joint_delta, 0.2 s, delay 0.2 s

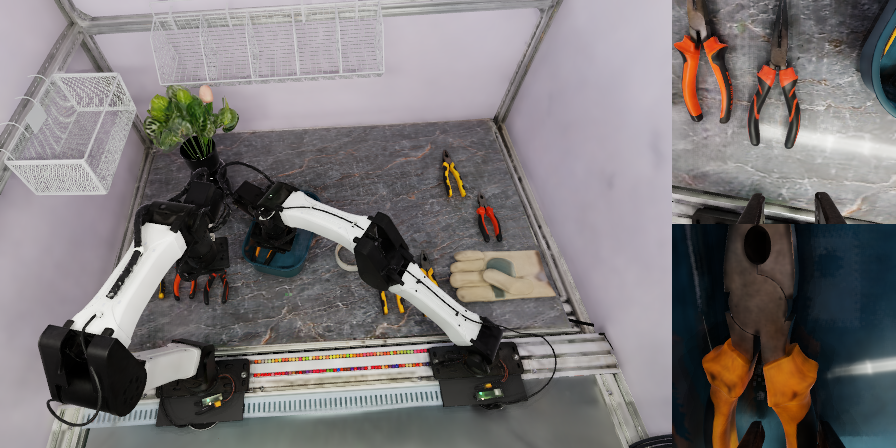R joints 55 152 143 -68 -1 71, 315 158 20, 11 19 -97, -26 -94 -22, 28. L joints -15 69 60 -74 -7 -22, 201 271 140, 13 10 -99, 14 -99 -8, 25. Camera -178 8 898, 53 -2 -85, -6 -100 -1

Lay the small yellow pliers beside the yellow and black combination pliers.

R500499498499501501472 L500500500500500500499
